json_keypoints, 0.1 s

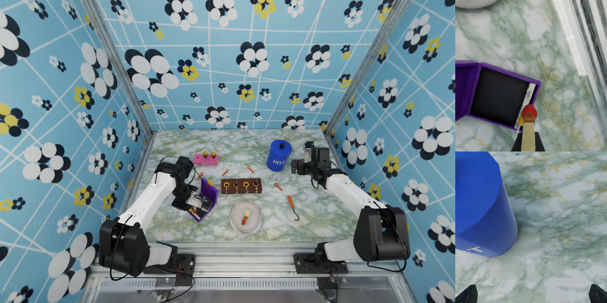R 398 -292 139, 71 0 -70, 0 -100 1, 93. L 191 216 133, -10 -21 -97, -92 40 0, 8. Camera -116 65 884, 62 0 -78, 0 -100 -1
{"right": {"points": [313.3, -291.8, 223.8, 398.5, -235.8, 138.9, 398.5, -348.8, 139.6]}, "left": {"points": [202.5, 241.1, 250.0, 178.0, 221.2, 133.4, 203.9, 209.9, 133.3]}}

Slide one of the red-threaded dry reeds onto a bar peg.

{"right": {"points": [313.7, -291.8, 222.7, 398.8, -236.0, 137.6, 398.7, -349.0, 138.4]}, "left": {"points": [203.5, 240.3, 246.3, 183.0, 217.9, 129.7, 201.4, 209.9, 129.8]}}
